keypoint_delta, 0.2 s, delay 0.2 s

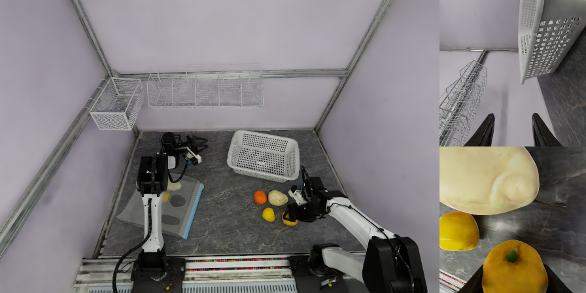R 315 839 302, -33 94 9, 94 32 8, 61. L -72 747 647, 97 0 25, 0 100 -1, 43. Camera 886, 0 77 64, 100 0 0

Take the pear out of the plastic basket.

R500512495499498490489500485 L500500500500504500500495500
